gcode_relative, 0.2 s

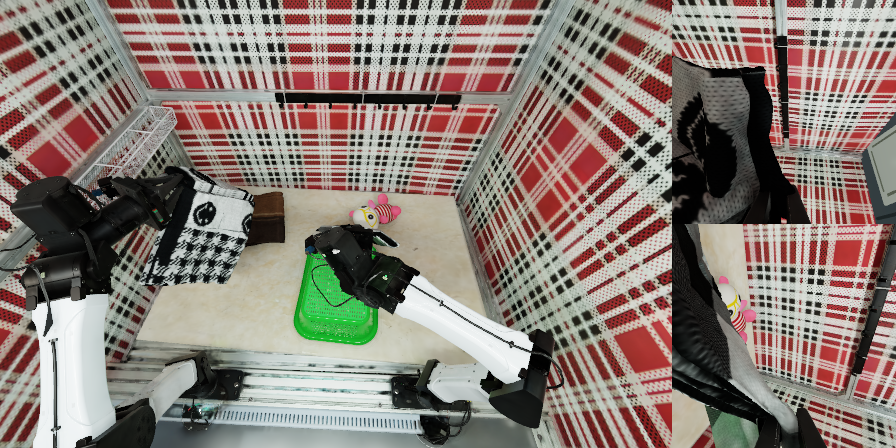R 301 -99 341, 92 -7 -37, 37 0 93, 9. L 296 277 497, 91 -41 -11, 10 -3 99, 9. Camera -90 -62 862, 62 3 -79, 4 -100 0

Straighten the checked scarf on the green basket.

T1 G91 G1 X0.0 Y0.0 Z0.0 A0.0 B0.0 C0.0 S0.0
T2 G91 G1 X0.0 Y0.0 Z0.0 A0.0 B0.0 C0.0 S0.0
